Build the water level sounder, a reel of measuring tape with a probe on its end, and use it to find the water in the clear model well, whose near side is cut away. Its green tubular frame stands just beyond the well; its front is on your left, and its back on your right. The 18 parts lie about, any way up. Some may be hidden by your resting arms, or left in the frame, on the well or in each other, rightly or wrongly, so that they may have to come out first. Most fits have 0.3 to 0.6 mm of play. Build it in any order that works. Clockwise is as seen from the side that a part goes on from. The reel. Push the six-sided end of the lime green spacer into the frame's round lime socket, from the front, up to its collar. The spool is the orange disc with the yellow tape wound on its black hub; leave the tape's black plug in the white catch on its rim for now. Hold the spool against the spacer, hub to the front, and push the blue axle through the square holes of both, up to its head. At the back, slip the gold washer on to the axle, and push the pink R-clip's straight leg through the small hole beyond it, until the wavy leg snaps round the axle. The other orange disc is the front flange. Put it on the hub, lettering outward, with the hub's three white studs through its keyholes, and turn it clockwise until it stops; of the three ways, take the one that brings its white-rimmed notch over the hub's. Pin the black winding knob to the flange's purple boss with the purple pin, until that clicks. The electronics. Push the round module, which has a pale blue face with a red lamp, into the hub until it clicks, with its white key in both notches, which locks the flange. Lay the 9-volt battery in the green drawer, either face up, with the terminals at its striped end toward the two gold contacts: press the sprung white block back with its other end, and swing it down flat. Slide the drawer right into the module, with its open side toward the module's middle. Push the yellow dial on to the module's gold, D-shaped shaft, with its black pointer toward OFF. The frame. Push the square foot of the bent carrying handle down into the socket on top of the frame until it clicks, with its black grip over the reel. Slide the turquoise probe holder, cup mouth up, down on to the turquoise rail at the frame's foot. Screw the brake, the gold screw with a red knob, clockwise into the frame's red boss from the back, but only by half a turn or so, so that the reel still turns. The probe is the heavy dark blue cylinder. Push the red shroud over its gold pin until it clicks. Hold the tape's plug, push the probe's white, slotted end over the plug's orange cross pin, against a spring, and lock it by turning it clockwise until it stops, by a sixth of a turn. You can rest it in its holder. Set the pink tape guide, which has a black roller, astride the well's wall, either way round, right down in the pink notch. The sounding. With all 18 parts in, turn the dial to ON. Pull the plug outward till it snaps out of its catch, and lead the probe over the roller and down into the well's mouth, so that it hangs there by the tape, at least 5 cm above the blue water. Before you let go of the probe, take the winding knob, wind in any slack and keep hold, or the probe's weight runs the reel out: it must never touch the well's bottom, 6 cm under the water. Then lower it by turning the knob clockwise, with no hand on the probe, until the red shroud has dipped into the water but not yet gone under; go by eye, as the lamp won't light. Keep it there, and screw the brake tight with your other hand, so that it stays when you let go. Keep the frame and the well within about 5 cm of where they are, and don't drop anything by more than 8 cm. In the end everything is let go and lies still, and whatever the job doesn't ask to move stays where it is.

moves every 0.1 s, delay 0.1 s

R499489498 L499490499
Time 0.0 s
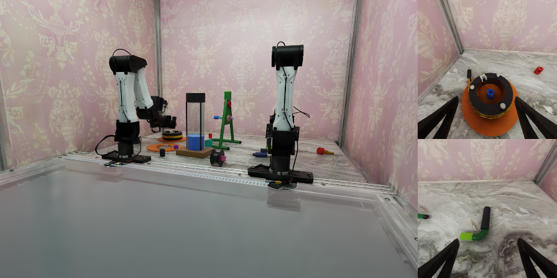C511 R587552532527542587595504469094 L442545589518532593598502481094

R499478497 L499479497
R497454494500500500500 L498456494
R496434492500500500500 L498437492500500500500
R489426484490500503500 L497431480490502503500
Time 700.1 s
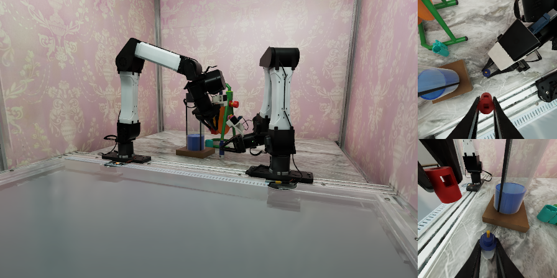C511 R511559495405529514515503599022 L505537486536586537570502428021

R500505499
R500503499
R501503498
R501503498
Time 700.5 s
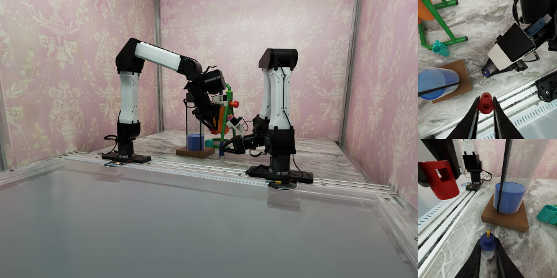C511 R511559496405529514515501599022 L505537486536586537570502428021

R500503498
R500503497
R500503498
R501503499
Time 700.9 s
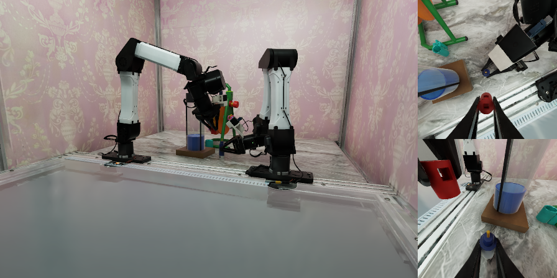C511 R511559495405529514515500599022 L505537486536586537570502428021

R501503499
R501503499
R500503498
R500503498
R500503498
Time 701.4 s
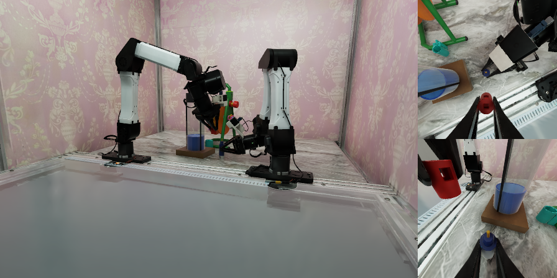C511 R511559495405528514515499599022 L505537486536586537570502428021

R501503499498501499539
R501502499498501499539
R501502499498501499531
hold
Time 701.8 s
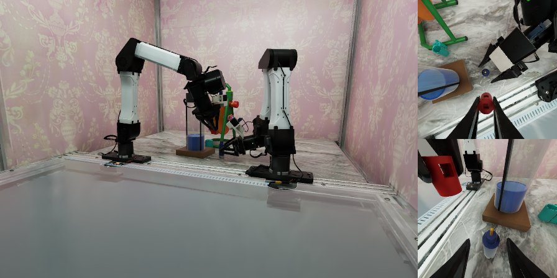C511 R511560495405529514515501599059 L505537486536586537570502428021

R500499502
R500498502
R500498502
R500498502
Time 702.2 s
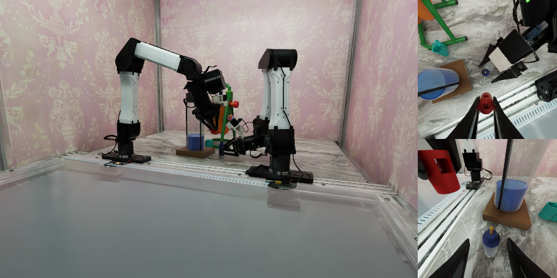C511 R511560495406530514515502599060 L505537486536586537569501428021

R500497502
R506495501
R512492500502499501500
R518490499503500501500
R520489497504500502500
R513492492502498503500
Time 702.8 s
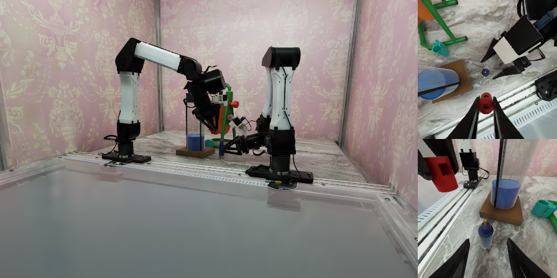C511 R516559496407531518519500598060 L505537486536586537569501428021

R510493489501499503500
R509493489501500504500
R510492491502502504500
R507494490501501504500
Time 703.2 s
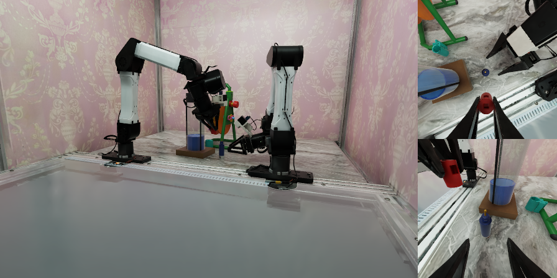C511 R521558495408531522522499597060 L505537486536586537569501428021

R505495489500500504500
R504495490500501504500
R505494490500501504500
R505494490500501504500
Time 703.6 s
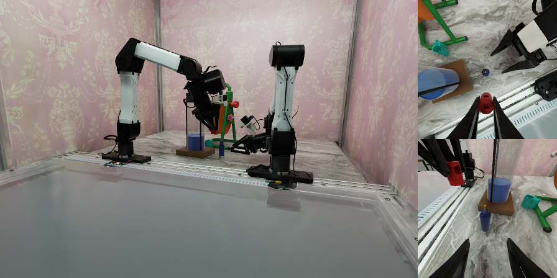C511 R523558494408531525526499596060 L505537486536586537569501428021

R506494491500501504500
R503495492500500504500
R500495492500499504500
R497494493501498504500
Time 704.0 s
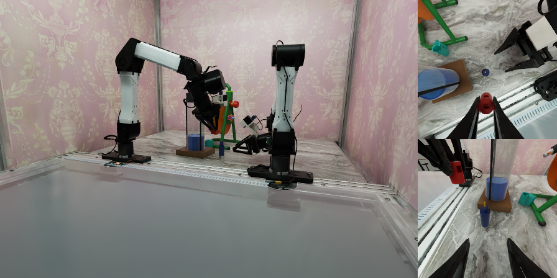C511 R526558493409532528529499596060 L505537486536586537569501428021

R497494494501498504500
R497495495501498504500
R498495495500498504500
R498496496500499504500
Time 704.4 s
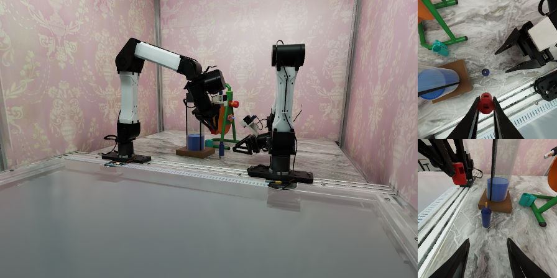C511 R526557492409531528529499596060 L505537486536586537569501428021

R499497497500499503500
R499498498
hold
hold
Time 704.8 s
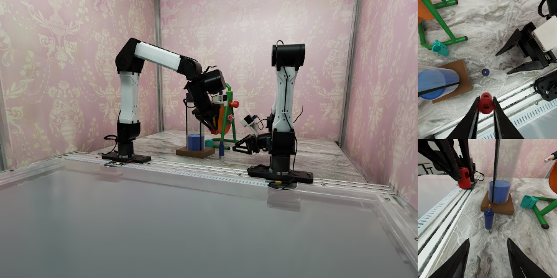C511 R525556491408528527528500596060 L505537486536586537569501428021

hold
hold
L506500506
L511501513
L517502518
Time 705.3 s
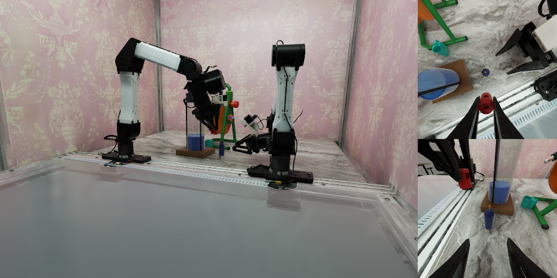C511 R525556491408528527528500596060 L505537487536586537569502428021

L521502519
L522502513
L522504509
L520504507499501498490
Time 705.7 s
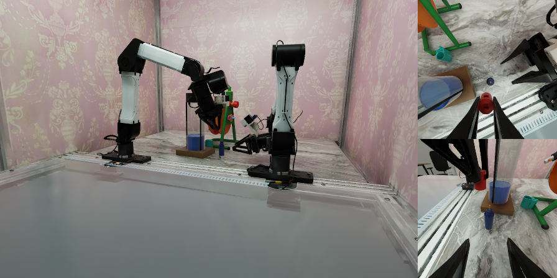C511 R525556491408528527528500596060 L508537493535586537570502429021

L519505506
L518504506
L516503503
L514504502
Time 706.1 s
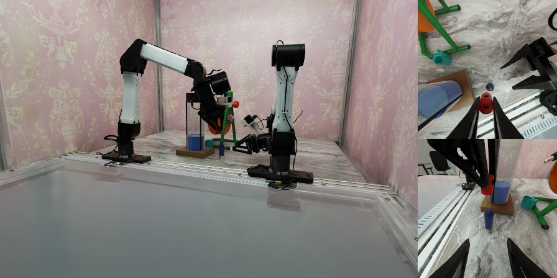C511 R525556491408528527528500596060 L510539496535586537570502429021

L513506500
L512509500
L510510500
L508510500
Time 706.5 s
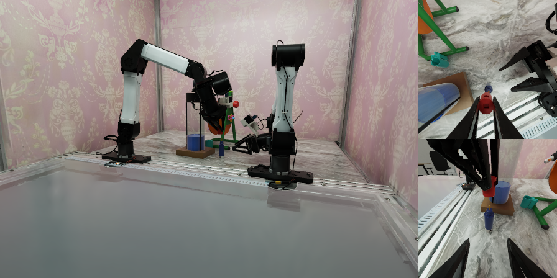C511 R525556491408528527528500596060 L512539496537586536570501428021

L506510501
L505510501
L505510501
L503508500
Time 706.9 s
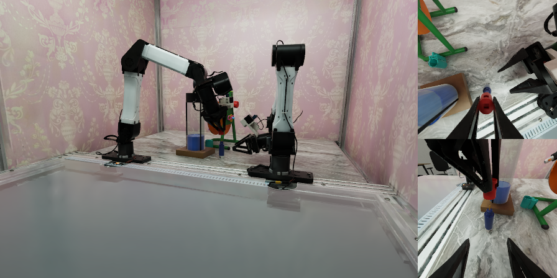C511 R525556491408528527528500596060 L513540496537586536570500428021

L502504500
hold
hold
hold
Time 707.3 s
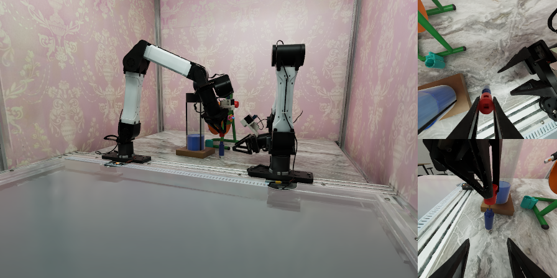C511 R525556491408528527528500596060 L514541496537586536570500428021

hold
L500504500500500501490
L500507500499500502490
L500510500
L499511500499500502490
L499508500
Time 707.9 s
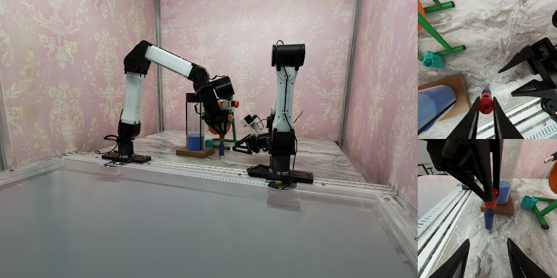C511 R525556491408528527528500596060 L514543496535587536570501429021

L500507499
L501507500
L501507500
L501508500
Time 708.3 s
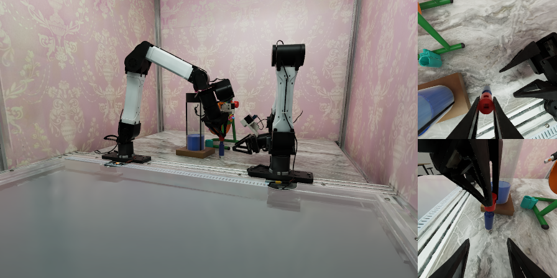C511 R525556491408528527528500596060 L514546496535587535570501428021

L501508500
L501506500
L500503500
hold
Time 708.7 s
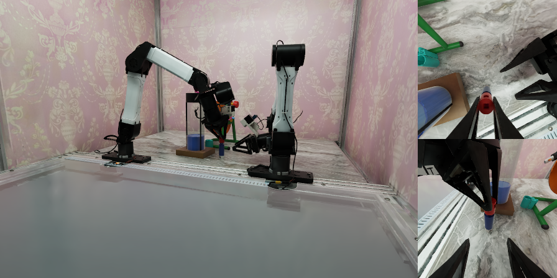C511 R525556491408528527528500596060 L514548496535587535570501428021

hold
hold
L499503499
L499505498501500501490
L498506498
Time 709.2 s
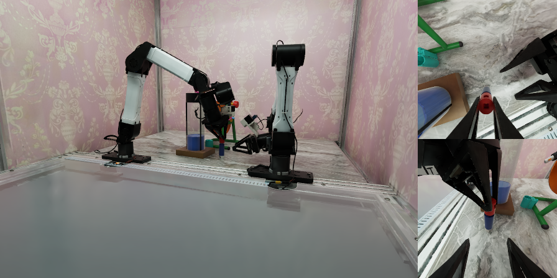C511 R525556491408528527528500596060 L514548496535587535570501428021

L497507498501500502490
L495508499501500503490
L494509499501500504490
L494509499500500505490
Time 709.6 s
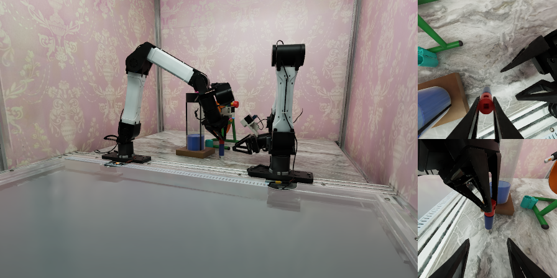C511 R525556491408528527528499596060 L514549496534587535570501428021

L493509499500500505490
L491510498500500506490
L490512497500501506490
L489513497500501507490
L488514498500501508490
L488514498500501508490
L488514498500501508490
L488514497500501508490
L488514497500501508490
L491511499500500506490
L494508499500500504490
L497504500500500502490
L499502500501500501490
L498502500
L498502500
L498502500
L498502500
L498502500
L497502500
L498502500
L498502500
